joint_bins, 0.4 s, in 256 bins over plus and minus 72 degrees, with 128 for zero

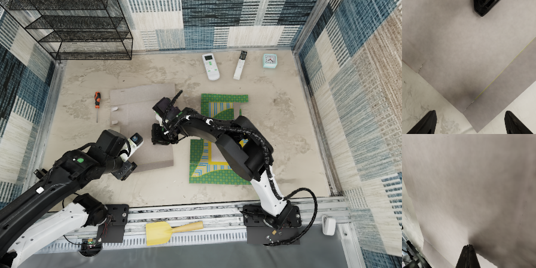R joints 50 127 88 -25 -28 48, 270 129 16, -12 60 -79, 8 -79 -61, 0. L joints -31 56 34 -49 -6 12, 181 217 70, 32 -7 -94, -65 -74 -16, 69. Camera -11 -49 807, 37 0 -93, 1 -100 1

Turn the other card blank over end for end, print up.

128 128 129 126 128 128 1 140 115 113 144 168 176 166
